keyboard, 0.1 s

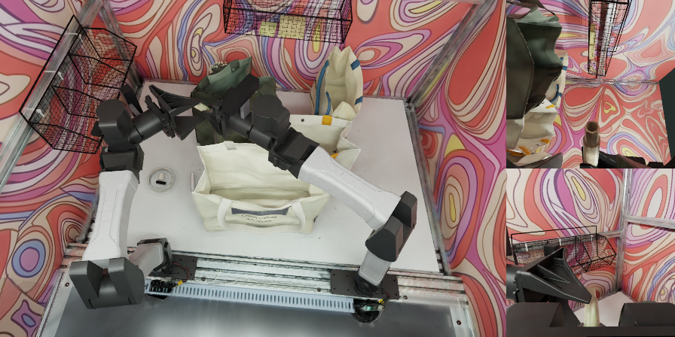R -104 579 470, -82 2 58, 58 0 82, 15. L -125 575 469, 76 2 65, 0 -100 3, 62. Camera 961, 1 88 48, 100 -1 0

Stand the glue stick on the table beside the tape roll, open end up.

R> x15
